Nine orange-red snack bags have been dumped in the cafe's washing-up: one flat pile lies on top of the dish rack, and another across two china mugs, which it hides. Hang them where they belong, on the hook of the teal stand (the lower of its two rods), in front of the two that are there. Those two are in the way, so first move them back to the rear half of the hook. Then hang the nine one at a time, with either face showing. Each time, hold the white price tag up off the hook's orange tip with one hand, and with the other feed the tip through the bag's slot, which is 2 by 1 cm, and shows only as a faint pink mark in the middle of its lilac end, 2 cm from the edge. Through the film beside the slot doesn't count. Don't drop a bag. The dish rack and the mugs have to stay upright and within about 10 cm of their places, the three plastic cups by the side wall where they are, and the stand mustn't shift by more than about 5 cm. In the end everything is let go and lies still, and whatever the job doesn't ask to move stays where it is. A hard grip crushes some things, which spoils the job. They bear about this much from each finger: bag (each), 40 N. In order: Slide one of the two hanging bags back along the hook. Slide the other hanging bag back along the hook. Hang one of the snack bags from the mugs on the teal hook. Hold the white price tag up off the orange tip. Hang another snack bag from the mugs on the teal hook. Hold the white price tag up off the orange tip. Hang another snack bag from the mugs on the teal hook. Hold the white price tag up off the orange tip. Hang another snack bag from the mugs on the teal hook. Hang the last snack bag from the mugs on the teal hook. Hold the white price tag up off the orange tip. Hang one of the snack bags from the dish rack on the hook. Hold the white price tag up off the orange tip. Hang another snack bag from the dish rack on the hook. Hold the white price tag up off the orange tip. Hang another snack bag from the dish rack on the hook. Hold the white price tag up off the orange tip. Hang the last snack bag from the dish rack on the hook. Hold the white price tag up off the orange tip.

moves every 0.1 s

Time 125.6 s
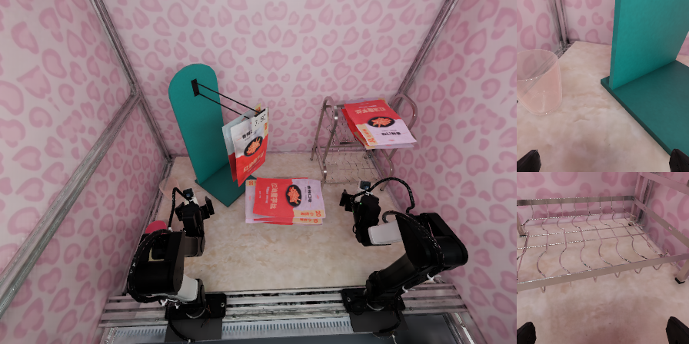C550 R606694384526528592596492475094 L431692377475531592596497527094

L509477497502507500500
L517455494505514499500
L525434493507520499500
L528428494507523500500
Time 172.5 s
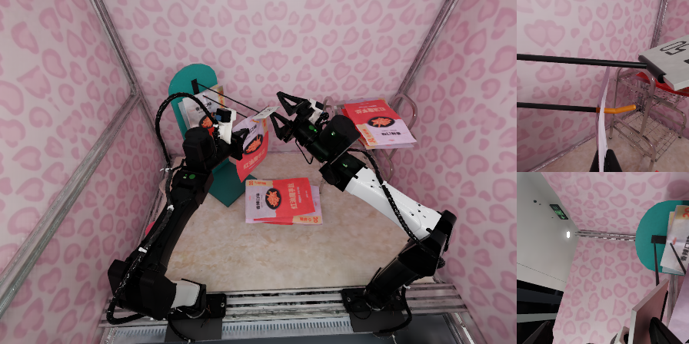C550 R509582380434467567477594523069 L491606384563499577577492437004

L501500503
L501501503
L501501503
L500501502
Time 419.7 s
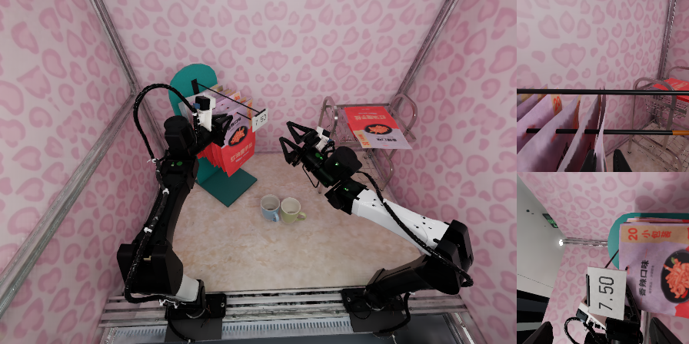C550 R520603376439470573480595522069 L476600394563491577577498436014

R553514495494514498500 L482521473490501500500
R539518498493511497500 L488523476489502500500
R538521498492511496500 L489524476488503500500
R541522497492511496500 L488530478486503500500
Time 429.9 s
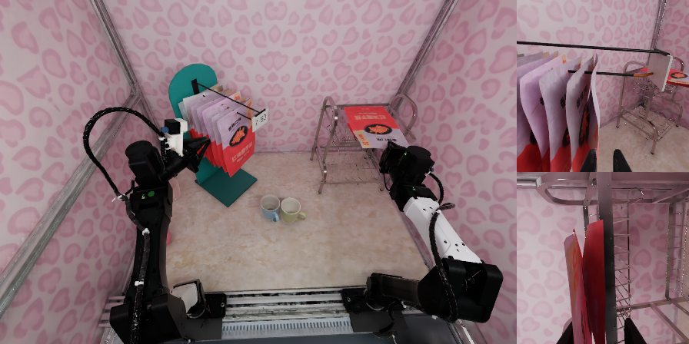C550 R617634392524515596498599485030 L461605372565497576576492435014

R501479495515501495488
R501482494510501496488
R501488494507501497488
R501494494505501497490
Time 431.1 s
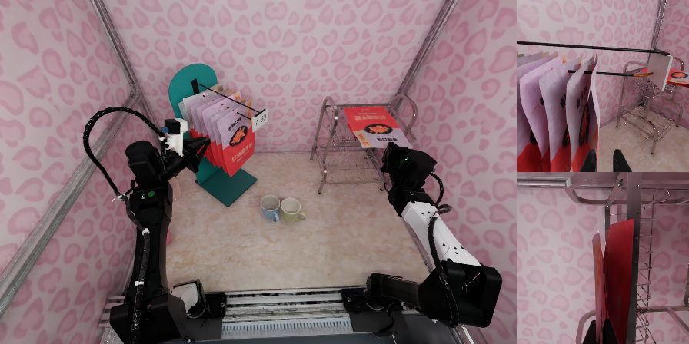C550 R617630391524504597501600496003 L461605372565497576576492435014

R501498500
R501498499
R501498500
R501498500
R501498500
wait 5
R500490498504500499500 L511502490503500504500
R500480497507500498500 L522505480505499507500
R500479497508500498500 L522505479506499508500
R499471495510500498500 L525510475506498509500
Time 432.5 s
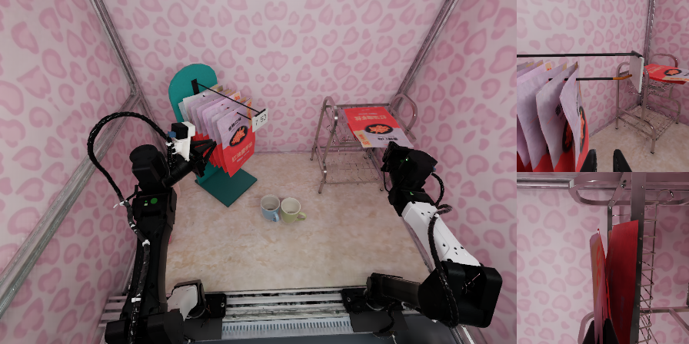C550 R617629390524503597502600497003 L468602365566495575575502434014

R499463494513500497500 L524517479505496510500
R499461494513500497500 L519523487501496509500
R499448493514499497500 L520523486502495510500
R498434492515498497500 L520522485504494511500
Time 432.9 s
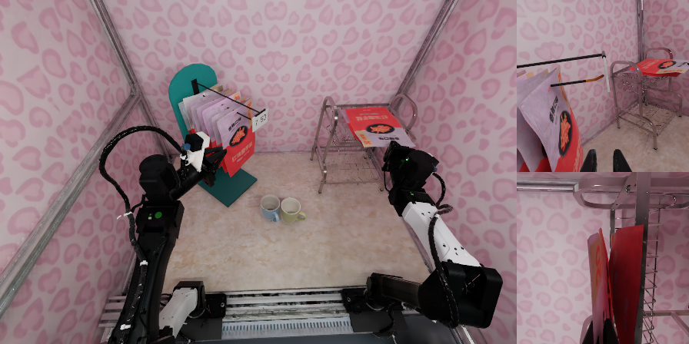C550 R618627390526501597503600498004 L477604357567495574574514434014

R498432492516498497500 L518522488502495509500
R486432484515494497500 L517520487503494510500
R474442477512490498500 L517520488504493511500
R470450476509488499500 L517522489503493511500
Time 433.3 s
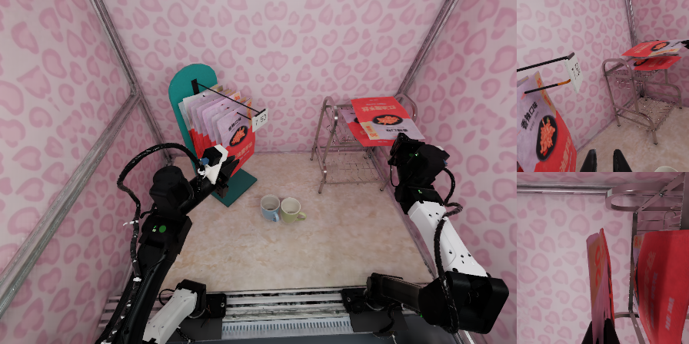C550 R617616386526495596504600504004 L486606349568496574572525435014

R463456474509485499500 L516521489503493511500
R456462473508482500500 L513519492504492510500
R450469471507480500500 L515520491504493510500
R458475477506482500500 L510519496503493509500
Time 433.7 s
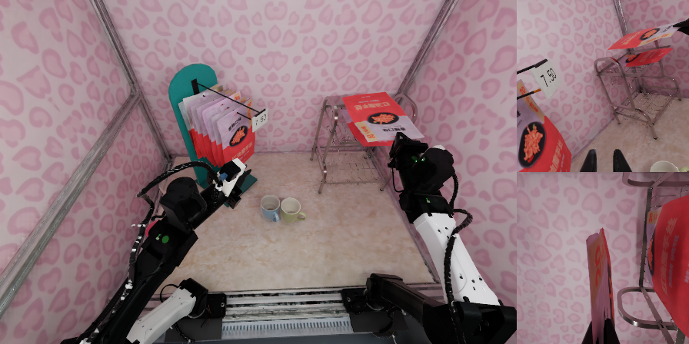C550 R607609378515492599504600508004 L493608343568497573569535437014

R458480478506482501500 L510517495503492509500
R458486478504482501500 L512516493504492509500
R453491476503481502500 L517517488505494510500
R460492481502483501500 L510516494504493509500
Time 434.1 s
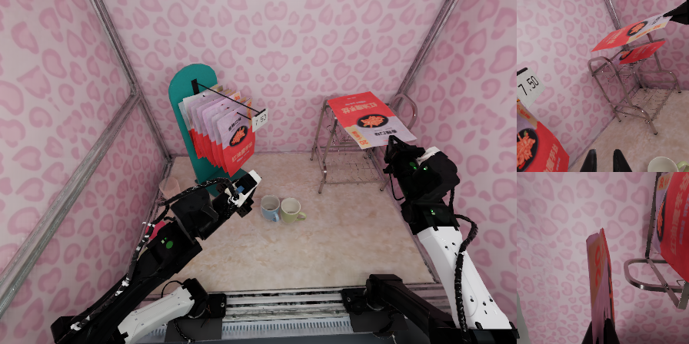C550 R597607371502490600503600509004 L500610337568499574566544440014

R461493480503483502500 L509514495504492509500
R460496480502483502500 L513513493505492509500
R454499477502481502500 L519514488506494509500
R464496482502484502500 L512512494505494507500
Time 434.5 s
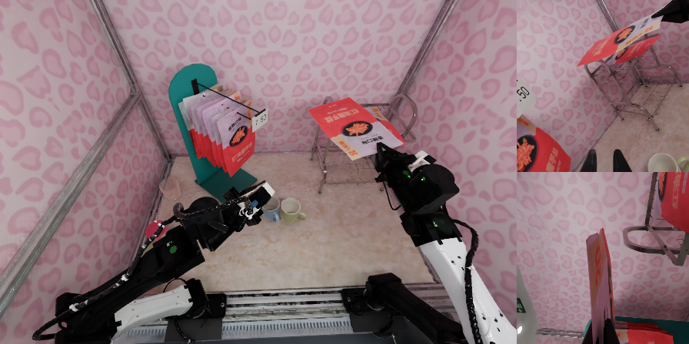C550 R585608365487492599502600509004 L505611331567500574563553443014

R466497482502485502500 L512513496505492507530
R465500482502484502500 L514511493506493507530
R457505479501482502500 L521510486507495508516
R465502483501484502500 L514509492506495506500
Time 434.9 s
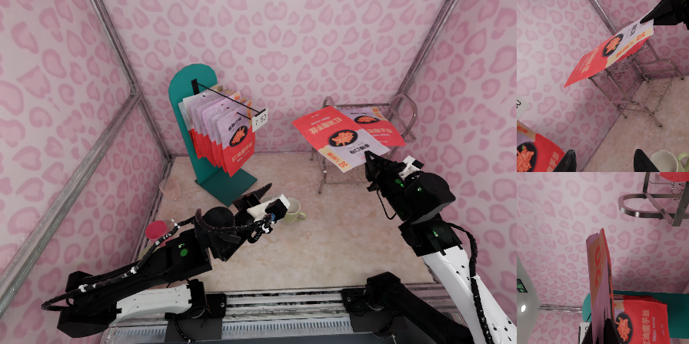C550 R575612359473494596501600507004 L511613327566501575559561448043

R467502484502485502500 L513510493506494506500
R466504483502484503500 L515511491506494507500
R460508480501482503500 L519509485507495507500
R465501483502484503500 L516509489505496506500
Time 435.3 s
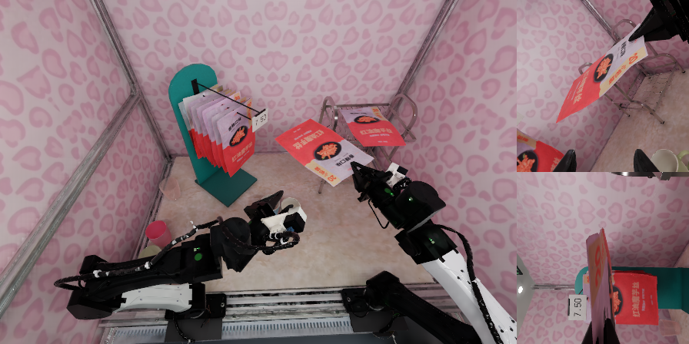C550 R565618355460498592501600503004 L518615323565501576555569453043

R469498484503486504500 L513508492505495506500
R473497486503487504500 L510506493505495505500
R473497485503487504500 L511505490504496504500
R475493486504488505500 L511504491504497503500
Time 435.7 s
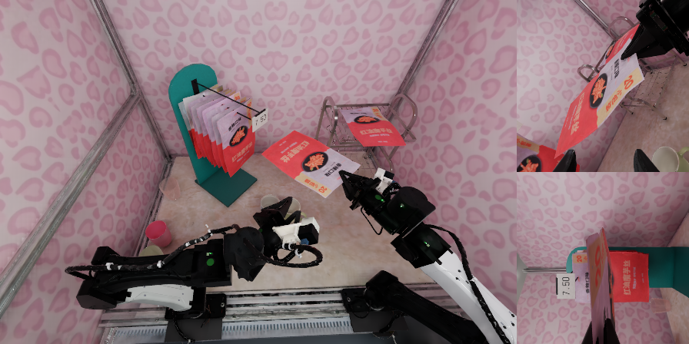C550 R558623351451501587503600500004 L522617319563502578551575457043

R478489487505489506500 L508503493503497502500
R481487489505490506500 L506501494503497501500
R485484491506492507500 L505501495502498501500
R488480492506493507500 L503500497
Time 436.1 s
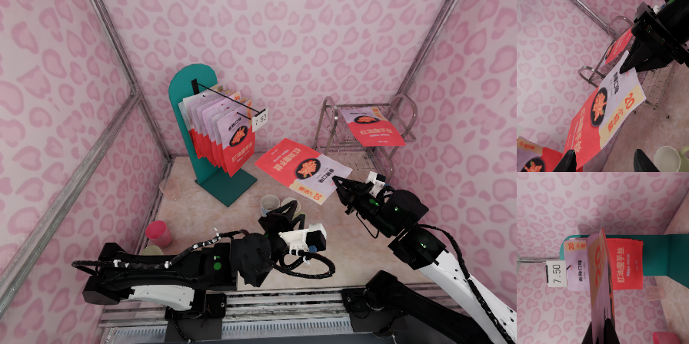C550 R554627349446504584504600499004 L525618318562501579549578460043

R488480492506493507500 L501500498
R488480492506493507500
R486481491506492507500 L501499498
R485482491506492507500 L501499498
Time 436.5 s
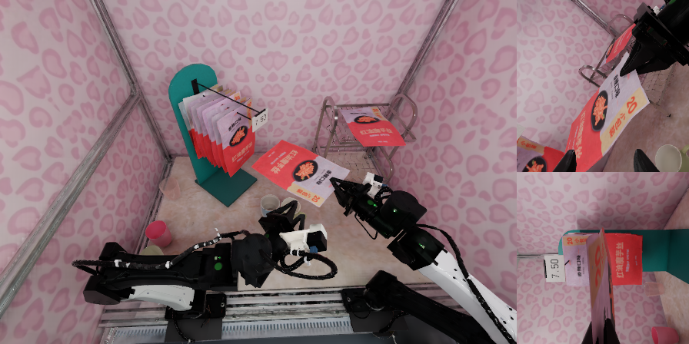C550 R552627348444504583504600498004 L525618318561501579549578461043

R488481492506493507500 L501499498
R491479493506494508500
R493478495506495508500
R493478495506495508500
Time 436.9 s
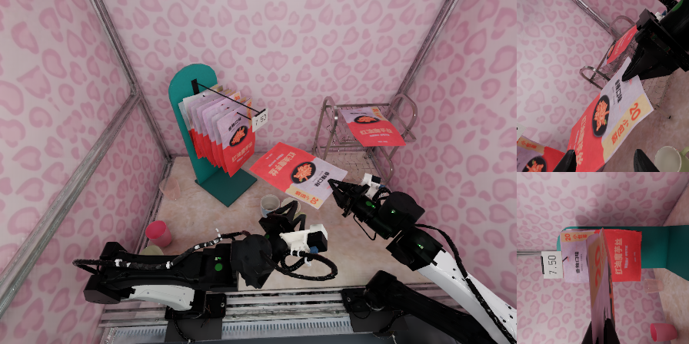C550 R551628347443504582504600498004 L525618317561500579550578461043

R493478495506495508500
R493478495506495508500
R494479495505496507500
R495483495504496505500
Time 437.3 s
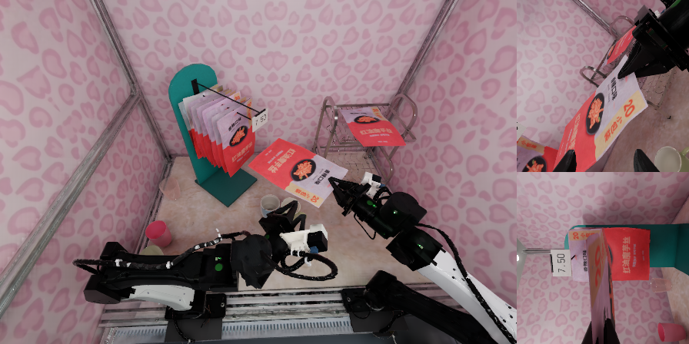C550 R550625347441499581500600501004 L525618317561500579550577461043

R496488497503497503500
R498491498502498502500
R500494500
R501496500
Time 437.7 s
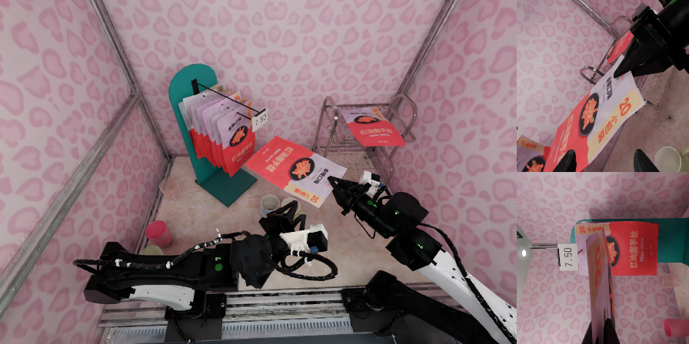C550 R549623346439496579498600503004 L525618317561500579550577461043

R501497500
R502497501
R502497501
R502498501
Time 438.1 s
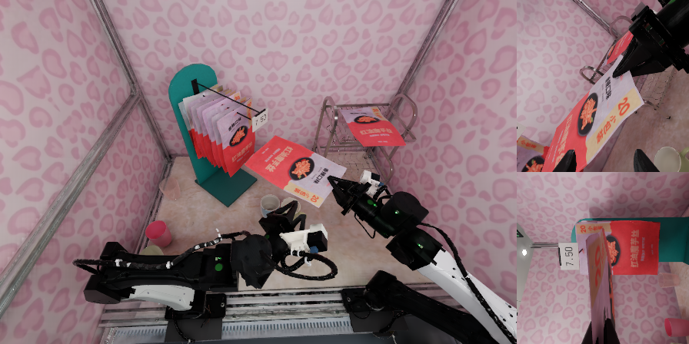C550 R549623346439496579497600503004 L525618317561500579550577461043

hold
hold
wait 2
L504503504505501507500
L507504508510501513500
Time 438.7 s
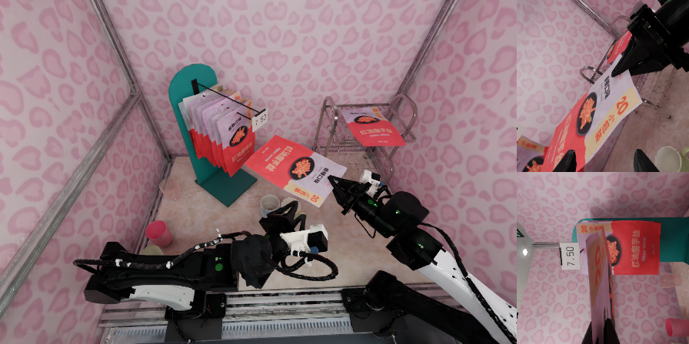C550 R549622346439496579497600503004 L525618317561501579548579462043

L510505512515502519500
L511505514518502521500
L512503515519503522500
L514502514519504522500
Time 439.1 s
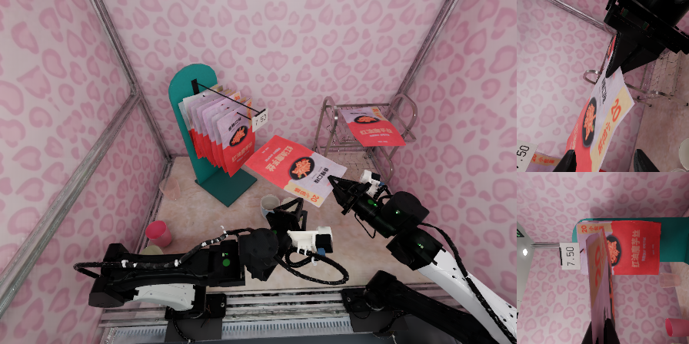C550 R549622346439496579497600503004 L528621321562502579531591474043

L517502518518503521500
L520501521517503519500
L521496523515503515500
L519490521513503510500
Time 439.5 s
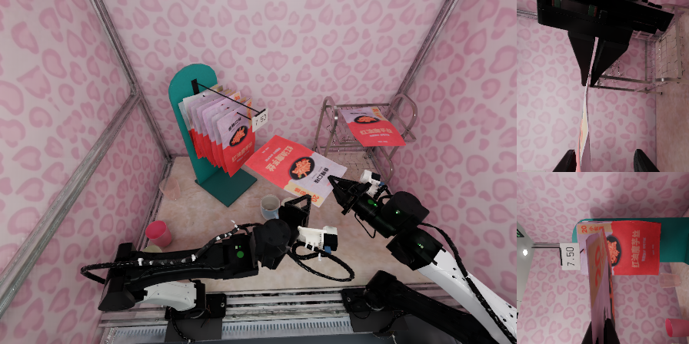C550 R549622346439496579497600503004 L535627328562506578508599486043

L516482518511503506500
L510479512508503501500
L508480510507502500500
L507482510506502500500
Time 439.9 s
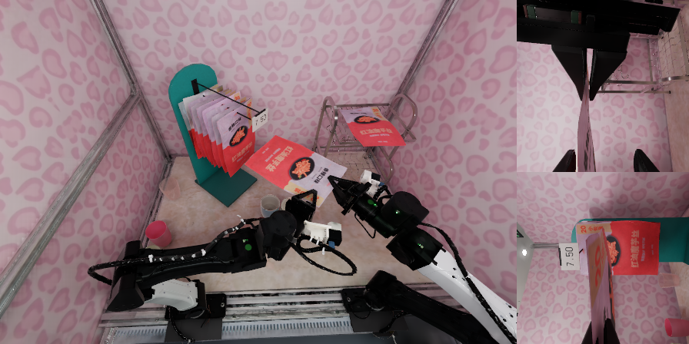C550 R549623346439496579498600503004 L538627332564505577502600492043

L507483511506501500500
L506484511506501500500
L505484510506500499500
L505483510505500499500
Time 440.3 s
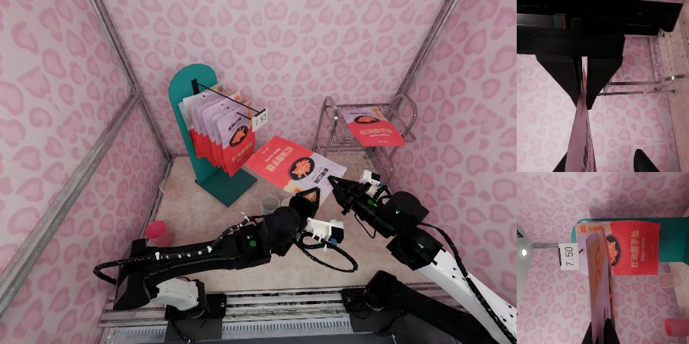C550 R549623346439496579498600503004 L541627334564505577497600495043

L505482510505500499500
L503482509505500498500
L501483507504500498500
L500484505503500497500
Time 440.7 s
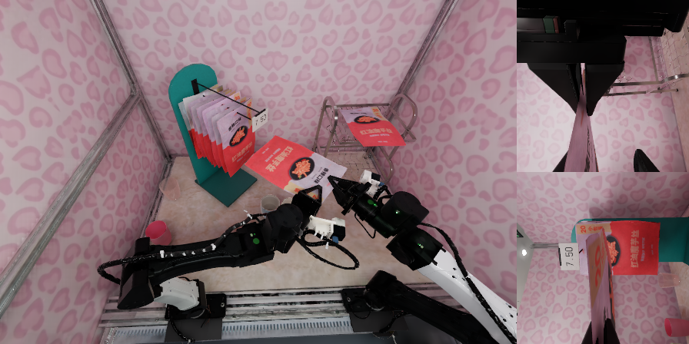C550 R549623346439496579498600503004 L542627336564505577495600497043

L499483505503500497494
L499484504503500496494
L499484505503500496488
L499486503502500497488
